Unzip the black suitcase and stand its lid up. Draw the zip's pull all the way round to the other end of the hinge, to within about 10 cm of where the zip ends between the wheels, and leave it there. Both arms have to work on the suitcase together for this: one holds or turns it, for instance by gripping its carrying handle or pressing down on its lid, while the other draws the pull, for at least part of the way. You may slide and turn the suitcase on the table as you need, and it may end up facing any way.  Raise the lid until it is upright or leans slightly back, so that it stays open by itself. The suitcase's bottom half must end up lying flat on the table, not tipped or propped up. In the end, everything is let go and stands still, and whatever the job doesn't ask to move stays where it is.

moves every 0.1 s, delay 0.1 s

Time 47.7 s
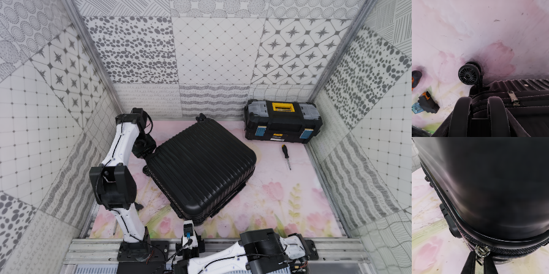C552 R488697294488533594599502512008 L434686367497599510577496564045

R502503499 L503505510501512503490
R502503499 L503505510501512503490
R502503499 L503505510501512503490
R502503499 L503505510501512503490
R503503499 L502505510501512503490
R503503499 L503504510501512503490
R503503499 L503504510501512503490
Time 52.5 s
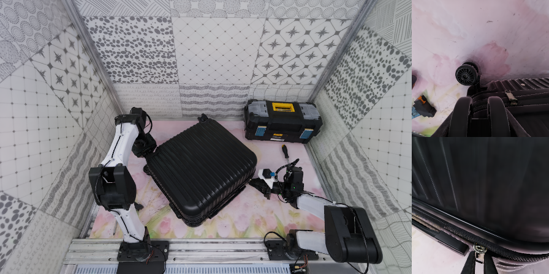C552 R556696342411529535538502593008 L435686368500599514579491561045

R522499540499497499493 L497502494497506502490
R517499537499497499493 L499502493496506501490
R513499533499497499493 L500501493496506502490
R511499531499497499493 L501501492496506502490
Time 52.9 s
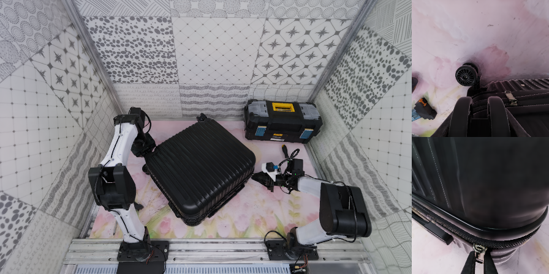C552 R560696349408528527528502596008 L433686369500599515579491561045

R509500528499498499493 L501502492496506502490
R507500526499499499493 L501502492496506502490
R506500524499499499493 L501501492496505502490
R506500525499498500493 L501501492496505502490
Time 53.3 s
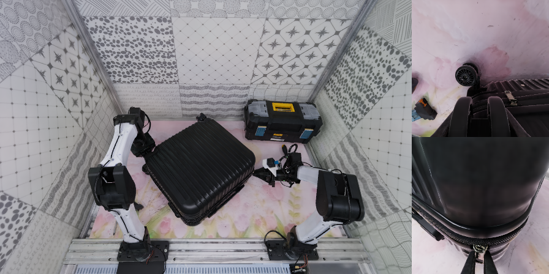C552 R561696353406527521522502597008 L433686369500599515579491561045

R506500523 L501502492496505502490
R504500521499499500493 L501501492496505502490
R503500518 L501502492496505502490
R503500517 L501501492496505502490
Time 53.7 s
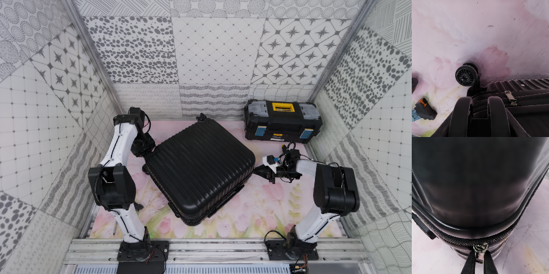C552 R562696356405527517518502598008 L433686369500599515579491561045

R503500516 L501502492496505502490
R503500515 L501501492496505502490
R503500515 L501501492496505502490
R503500514 L501501492496505502490
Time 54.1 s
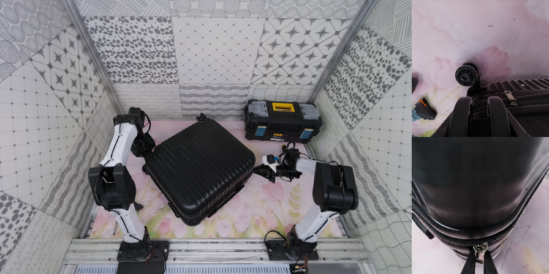C552 R562696357405527516518502598008 L433686369500599515579491561045

R503500512 L501502492496505502490
R503500509 L501501492496505502490
R503500506 L501501492496505502490
R503500504 L501501492496505502490
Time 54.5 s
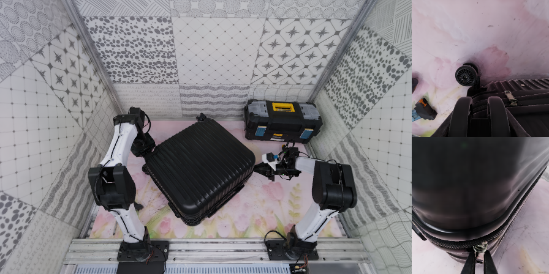C552 R562696359405527517518502598008 L433686369500599515579491561045

R502500502 L501501492496505502490
L501501492496505502490
L501501492496505502490
L501502492496505502490
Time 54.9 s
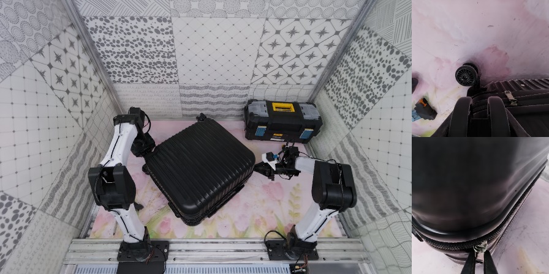C552 R562696360405527517518502598008 L433686369500599515579491561045

L500502494496506502490
L500502495496507503490
R501500498 L500502498497511503490
R501500496499499499493 L499502501497515504490
R500500494 L499502506498519504490
R500500492 L499502509499523505490
R500500490500499500493 L499502512499524506490
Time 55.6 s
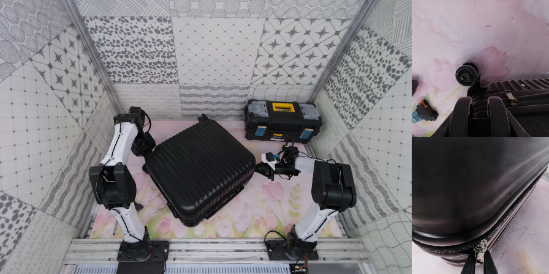C552 R561696359405527516517502598008 L433686370500599514581491558045

R501500487 L498502515500526506490
R500500484500499500493 L499502518501527507490
R499500481500498500493 L500502520502528507490
R498500479 L502502522503529507490
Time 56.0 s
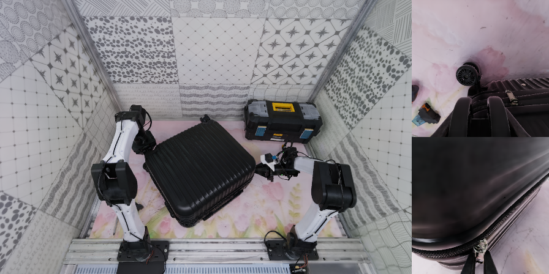C552 R560696357405527514515503599008 L434686372501599513584492553045

R496500477500497500493 L503502524503530507490
R495500476 L504502526504531507490
R493500476500497500493 L506502527505532507490
R492500475 L507503527505532507490
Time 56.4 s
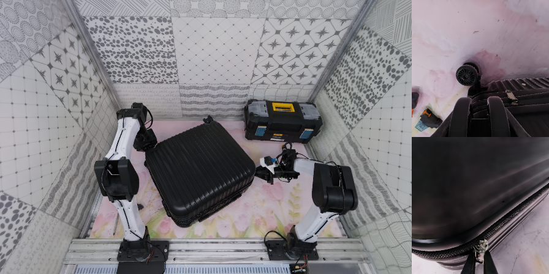C552 R558696353405528512513502599008 L435686376502599513588492546045

R491500475500497501493 L509503527505533507490
R491500476 L510503528506533507490
R491499477 L511503529506533507490
R492500477500498501493 L511503530507533507490
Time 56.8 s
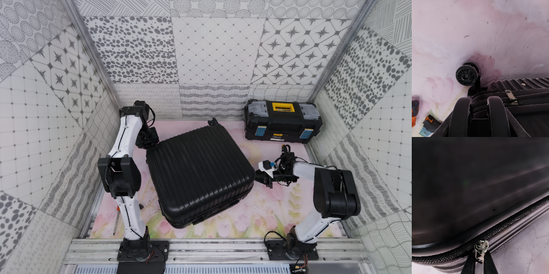C552 R556696348404528509510502599008 L437686379504599513593492537045

R491500478 L512503531507533507490
R492499479 L513503531508533507490
R492499479500498502493 L513503532509533507490
R492499479 L515503532509532507490
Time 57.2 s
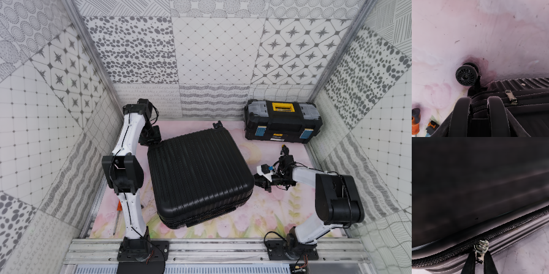C552 R553696343404528508509503600008 L440686382505599513596491526045

R492499480500498503493 L515503533510531507490
R492499480500499503493 L515503533510530507490
R492499480500499503493 L515503533511529507490
R494499484500499503493 L512503531511527507490
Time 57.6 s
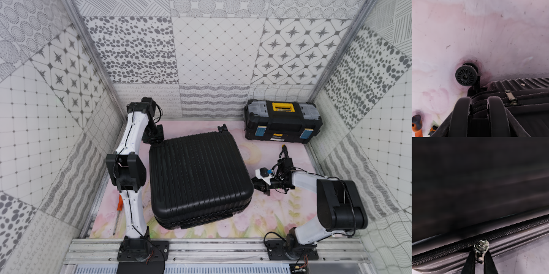C552 R551696339404527507508503600008 L443686385507599513598491517045

R495499485500499503493 L511503531511525507490
R495499486500499503493 L511503532511524507490
R496499486500499503493 L510503532511523507490
R496499486500499503493 L510503532511522506490
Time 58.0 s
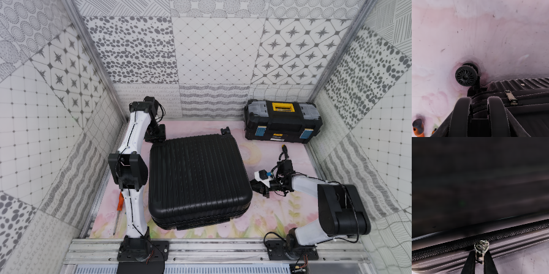C552 R550696336404527507508503600008 L445686386508599513599491510045

R496499485500499503493 L510503532512521506490
R496499485500499503493 L510503532512520506490
R496499486500498503493 L510503532512520506490
R496499487500498503493 L509503532512519506490
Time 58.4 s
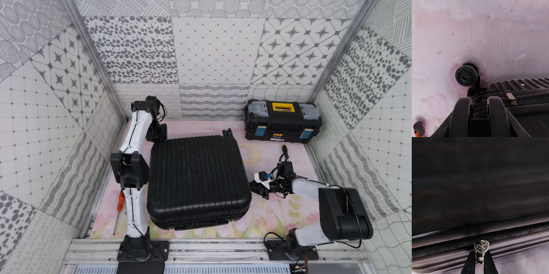C552 R549696335404527507508503600008 L447686386508599513599491507045

R496499488500498503493 L508503531512517506490
R497499488500498503493 L507503530512516506490
R498499489500498503493 L507503530512516506490
R498499489500498503493 L506503530512516506490
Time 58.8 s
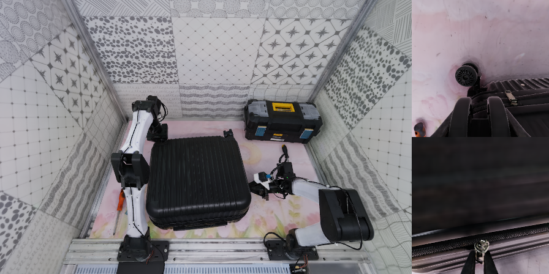C552 R549696334404526507508503600008 L447686387508599513599491505045

R498499489500498503493 L506503530512516506490
R498499489500498503493 L506503530512516506490
R498499490500498503493 L506503530512515506490
R498499491500498503493 L505503530512515506490
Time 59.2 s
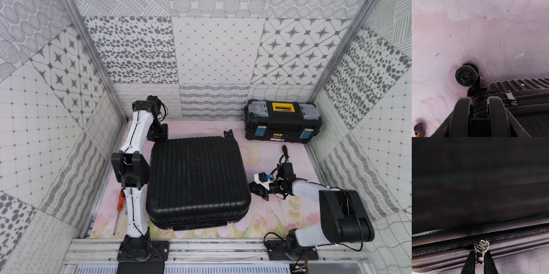C552 R549696334404526508509503600008 L448686387509599513599491504045

R498499493500498502493 L504503530512515506490
R498499495 L504503530512514506490
R499499497 L503503530512514506490
R499499498 L503503530512514506490
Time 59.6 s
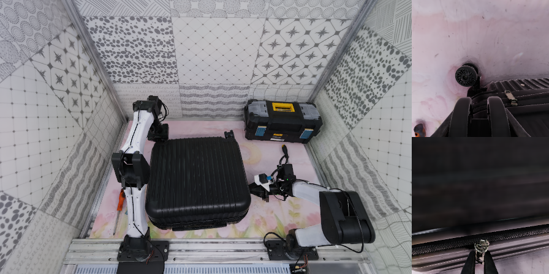C552 R548696333404525507508503600008 L448686387509599513600491503045

L503503530512513506490
L503503530512513506490
L502503530512513506490
L502503530512513506490
L502503529512513506490
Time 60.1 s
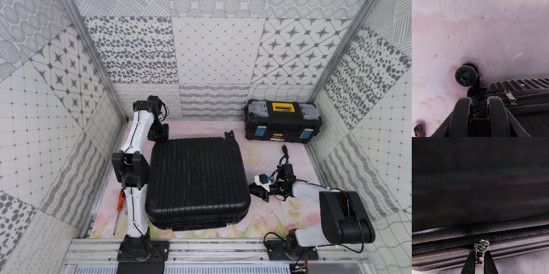C552 R548696332403525507508503600008 L449686387509599513600491503045

R500500500 L500500500500500500490
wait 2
L500500503
R500500501 L500500502501501500490
R500500502 L500500502501502500490
R498500513 L500501502501503500490
R497500524499499500493 L500501501501504500490
R496500538 L500501501501505500490
R495500548499499499493 L501501501501506500490
R495500542 L501502501501506500490
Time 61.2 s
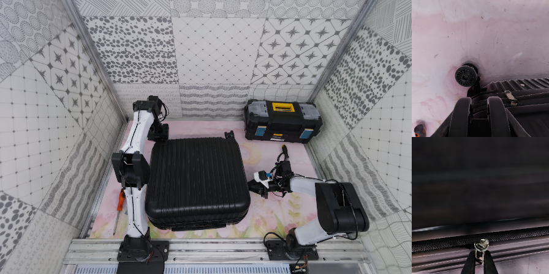C552 R548696337402522504505503600008 L449686387509599513600490502045

R495500544499500497493 L501501501501506500490
R495501546498500497493 L501501500501506500490
R496501543498500497493 L501502501501506500490
R496501545498500497493 L501501501501505500490
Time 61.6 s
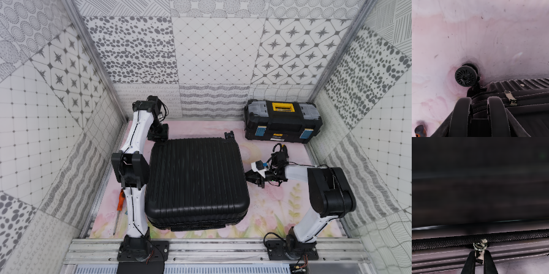C552 R546696349402520502503503600008 L448686387509599513600490502045

R495501545498500496493 L502501501501505501490
R496501537498501496493 L502501500501505501490
R496502537498501496493 L502502500501505501490
R495502538498501496493 L502502501501505501490
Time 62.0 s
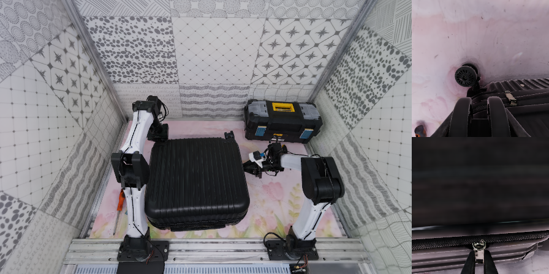C552 R546697360402520501501503600008 L448686387510599513599490502045

R494502546498501496493 L501501501501505501490
R494502547498501497493 L501501500500505501490
R491502543498501497493 L502501500500505501490
R489502541498501497493 L502501500500506501490
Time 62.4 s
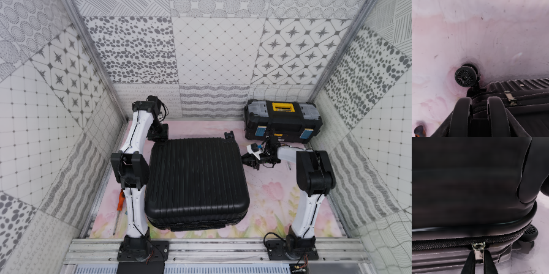C552 R545697372402519500501503600008 L448686387510599513599490502045

R484503537498501496493 L502501500500506501490
R480503534498501496493 L502501500500505501490
R482503525498501496493 L501501500500505501490
R480503521498502496493 L501501500500505501490
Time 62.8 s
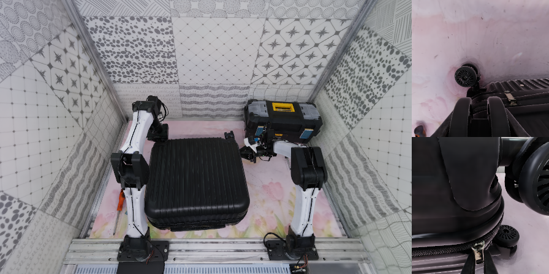C552 R542697381402518500501503600008 L448686387510599513599490502045

R479504519498502496493 L502501501500505501490
R478503518498502496493 L502501501500505501490
R478503517498501496493 L502501500500505501490
R478504515498501496493 L502501501500505501490
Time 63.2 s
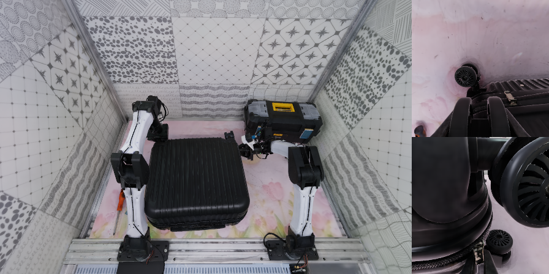C552 R540697385402518501501503600008 L448686387510599513599490502045

R479504513498501495493 L502502501500505501490
R481504511498502495493 L502501501500505501490
R481504510498502495493 L502501501500505501490
R480504510498502495493 L502501501500505501490
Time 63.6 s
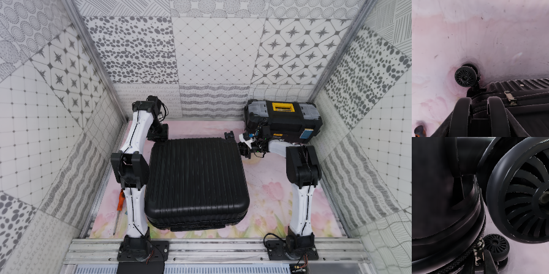C552 R537697387402517500501503600008 L448686387510599513599490502045

R481504508498502496493 L502501500500505501490
R482504508498501496493 L502501500500505501490
R483504507498501496493 L502502501500505501490
R485504506498501496493 L502501501500505501490
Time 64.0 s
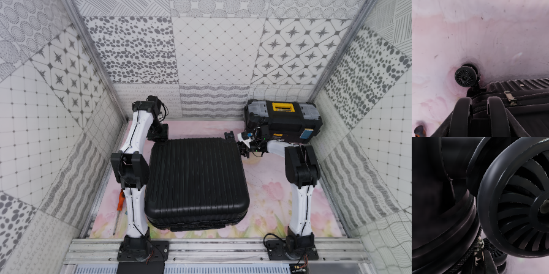C552 R535697388402517501501503600008 L448686387510599513599490502045

R486504505498501496493 L502501501500505501490
R486504505498501496493 L502501501500505501490
R486504505498501496493 L502501501500505501490
R489504504498502496493 L502501500500505501490
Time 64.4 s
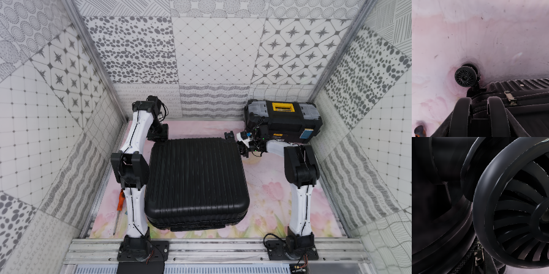C552 R534697389402518500501503600008 L448686387510599513599490502045

R493504502498502497493 L502501501500505501490
R497504501498501497493 L502501501500505501490
R499504500498501498493 L502501501500505501490
R501504500 L502501500500505501490
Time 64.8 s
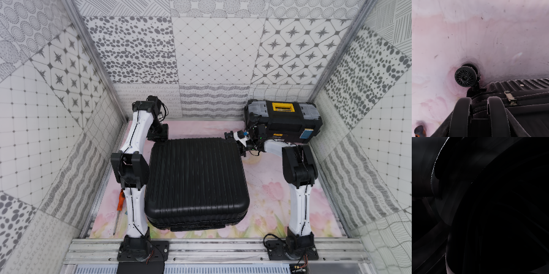C552 R531697390402520501501503600008 L448686387510599513599490502045

R502503500 L502501500500505501490
R502503500 L502501501500505501490
R502503500 L502501501500505501490
R502503500 L502501501500505501490
R502503500 L502501501500505501490
R502503500 L502501501500505501490
R502503500 L502501500500505501490
R502503500 L502501501500505501490
R501501500499500499514 L502501500500505501490
R500500500500500500510 L502501501500505501490
R506500500500500500508 L501502501501505501490
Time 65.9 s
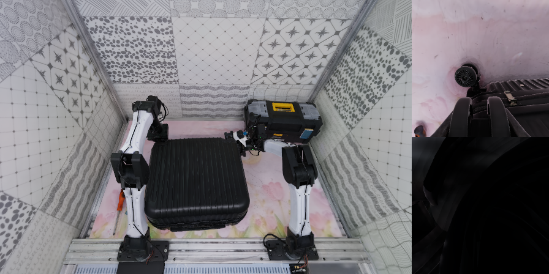C552 R531697390402521501502504600014 L448686387510599513599490502045

R511500499 L501502501502504501490
R522500499503499501500 L502502502504503496490
R532499500505499502500 L503501503505502492490
R538496492506498502500 L505501505506500485490
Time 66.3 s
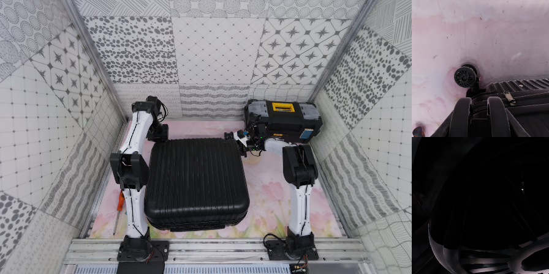C552 R533698389403523500502510599018 L449686387511598515599488502045

R540495486507498503500 L507500507507499479490
R540489482508500504483 L510499508508498472490
R537481481510502505483 L511498508508497467490
R532476476512504506495 L510496509508495464490
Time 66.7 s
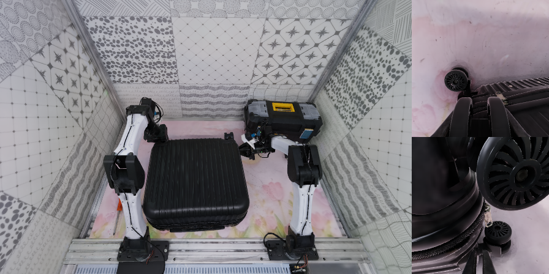C552 R543699384403524499502513599003 L450686387527594521596472502045

R529471473514506506500 L509495510508494464490
R523472471515506506500 L507495510507493466490
R519477473516506506500 L505494511507493468490
R515482473515505506500 L504494511506492469490
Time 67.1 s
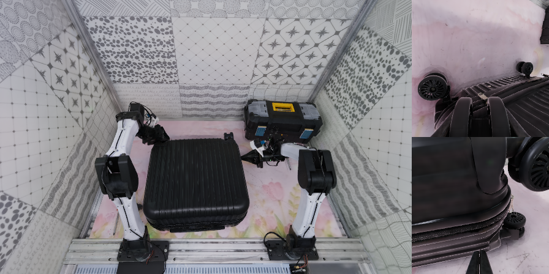C552 R550695372402522504507514599000 L453684387555579527582443501045

R513484473514505506500 L504494512506491470490
R500500500500500500500 L500500500500500500490
R500500500500500500500 L500500500500500500490
R502500507 L495507500499501509490
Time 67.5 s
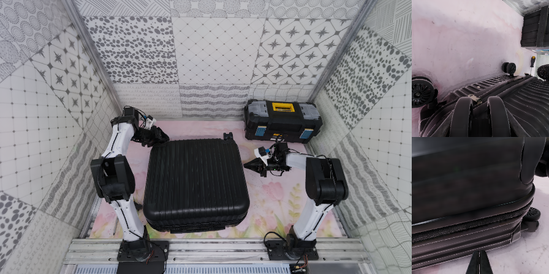C552 R551694363402520506510516598000 L453684386563572529575434502045

R505502497503501500500 L497506499
R506499501506501500500 L497506501
R506497504508501500500 L498505501
R506497505509501500500 L498506501
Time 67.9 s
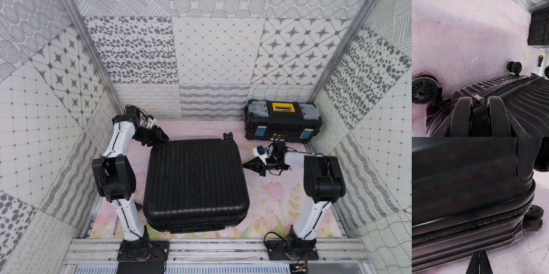C552 R551696363402520505509521597000 L453684386560575528577437502045

R506497506509501500500 L498506501
R505497505509501500500 L497506501
R503497504507501500500 L497506501
R503497503505501500500 L498506501
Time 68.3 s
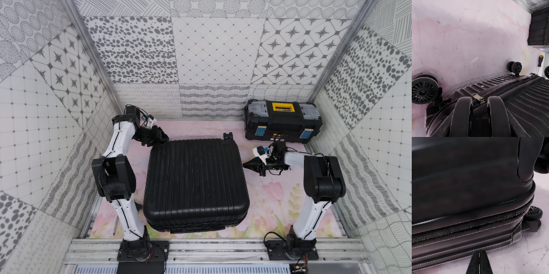C552 R551696363402520505509518598000 L453684386560575528577437502045

R502496502503501500500 L497506501
R501496502 L497506501
R500498500 L498506501
L497505501
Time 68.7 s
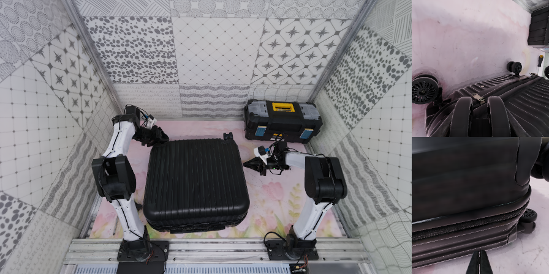C552 R552695364402520507510513599000 L453684386560575528577437502045

L498506501
L497505501
L497505501
L497506501
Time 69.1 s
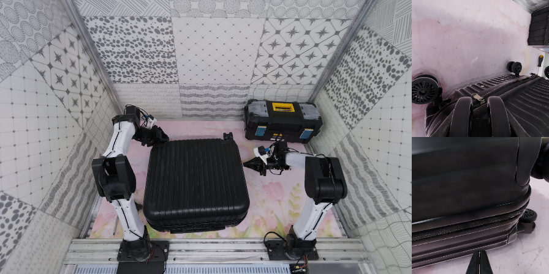C552 R552695364402520507510514599000 L453684386560575528577437502045

R500500498 L497506501
R501500497500500500500 L497506502500499501490
R502499493502500501500 L497505502501499497490
R503499490503500502500 L497504503502498493490
